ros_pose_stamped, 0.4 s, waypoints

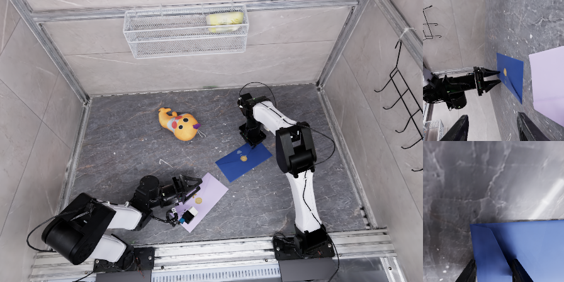R 424 -185 14, -5 -3 -100, -86 -50 6, 35. L 216 46 105, 33 -91 -24, -10 21 -97, 47. Camera -116 1 958, 51 -2 -86, -6 -100 -2
right_pose: {position: {x: 0.4243, y: -0.1848, z: 0.0143}, orientation: {x: 0.866, y: -0.500, z: -0.013, w: 0.026}}
right_gripper: {position: 0.0353}
left_pose: {position: {x: 0.2163, y: 0.0458, z: 0.1050}, orientation: {x: -0.145, y: 0.773, z: -0.610, w: 0.101}}
left_gripper: {position: 0.0466}

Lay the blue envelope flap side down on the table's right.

right_pose: {position: {x: 0.4180, y: -0.1826, z: 0.0353}, orientation: {x: 0.865, y: -0.500, z: -0.020, w: 0.030}}
right_gripper: {position: 0.0282}
left_pose: {position: {x: 0.2163, y: 0.0459, z: 0.1070}, orientation: {x: -0.141, y: 0.772, z: -0.611, w: 0.105}}
left_gripper: {position: 0.0478}
